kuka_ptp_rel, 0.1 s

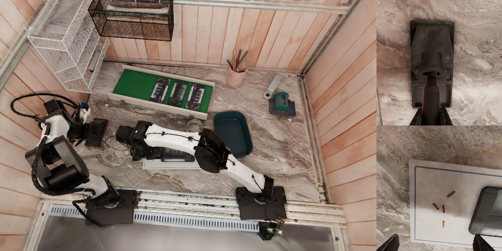R joints 70 143 129 -74 1 66, 171 155 41, 2 3 -100, 7 -100 -3, 80. L joints 30 86 54 -44 12 37, 272 428 79, 29 -5 -96, -14 -99 2, 19. Camera -151 0 942, 46 -2 -89, -3 -100 0

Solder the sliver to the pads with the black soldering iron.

R: PTP_REL {A1 -0.32, A2 -4.30, A3 -6.16, A4 2.61, A5 0.98, A6 -1.70}
R: GRIP(93.4)
L: PTP_REL {A1 0.37, A2 -0.33, A3 0.34, A4 -0.91, A5 0.08, A6 0.41}
L: GRIP(0.0)
